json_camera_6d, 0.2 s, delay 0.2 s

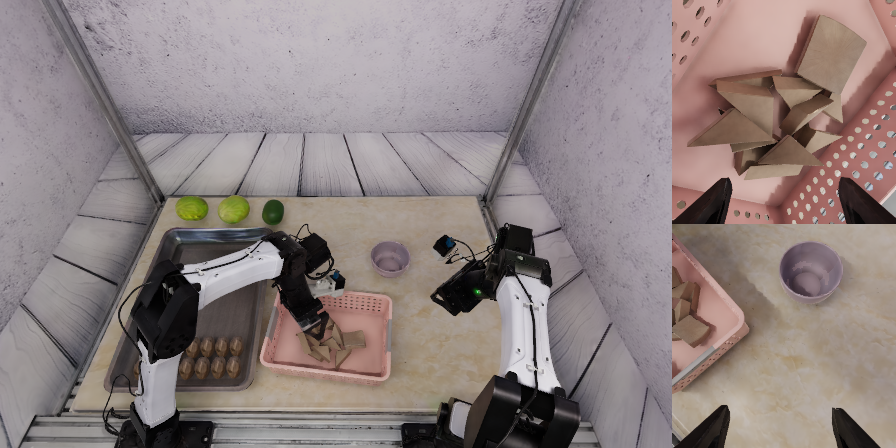R 249 144 802, -35 23 91, 77 -47 42, 70. L -60 243 865, 25 81 53, 51 35 -78, 73. Camera 887, -2 -67 -74
{"right": {"position": [0.249, 0.144, 0.802], "rotation": [-0.528, -0.849, 0.015, 0.774, -0.474, 0.419], "gripper": 0.070}, "left": {"position": [-0.060, 0.243, 0.865], "rotation": [0.824, -0.461, 0.328, 0.510, 0.354, -0.784], "gripper": 0.073}}

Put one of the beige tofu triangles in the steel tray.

{"right": {"position": [0.249, 0.145, 0.802], "rotation": [-0.528, -0.849, 0.015, 0.774, -0.474, 0.419], "gripper": 0.070}, "left": {"position": [-0.062, 0.250, 0.864], "rotation": [0.823, -0.456, 0.339, 0.512, 0.337, -0.790], "gripper": 0.073}}
